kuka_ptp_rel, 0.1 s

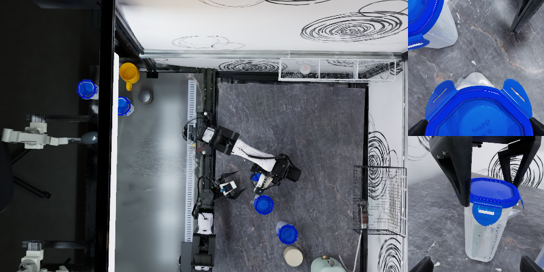R joints 87 111 39 58 59 8, 164 93 118, 88 46 -12, 47 -88 7, 80. L joints -24 101 86 -76 19 93, 267 123 145, -17 -29 -94, -89 46 2, 94. Camera 23 256 2016, -1 2 -100, 100 2 -1

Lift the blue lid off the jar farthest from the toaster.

R: GRIP(79.8)
L: PTP_REL {A1 0.01, A2 -0.60, A3 0.06, A4 -0.06, A5 0.05, A6 0.01}
L: GRIP(94.6)
